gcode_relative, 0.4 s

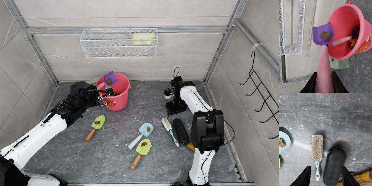R 384 -256 109, 8 6 -99, 37 -93 -3, 47. L 412 159 285, 89 -9 -44, -45 -23 -87, 24. Camera -129 -64 888, 65 0 -76, -1 -100 -1

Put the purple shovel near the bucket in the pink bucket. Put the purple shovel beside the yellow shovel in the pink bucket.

T1 G91 G1 X1.0 Y-5.2 Z-4.7 A-0.6 B1.4 C-1.3 S48.4
T2 G91 G1 X0.6 Y0.1 Z-0.4 A0.0 B0.0 C0.0 S0.0
